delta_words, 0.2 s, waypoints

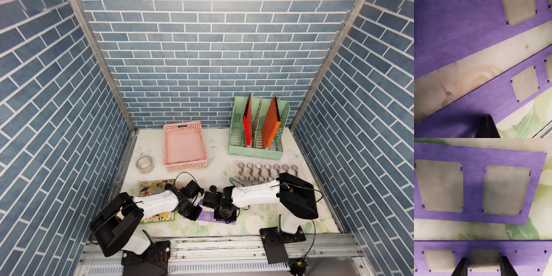R 91 876 254, 1 100 0, 100 -1 -10, 32. L -44 876 261, 35 93 -6, 82 -34 -47, 0. Camera 891, 1 75 66, 100 -1 0

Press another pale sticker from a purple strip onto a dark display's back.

R right 2 down 4 near 1 tipright 1 close 9 L left 4 down 6 away 1 tipaway 1 tipleft 1
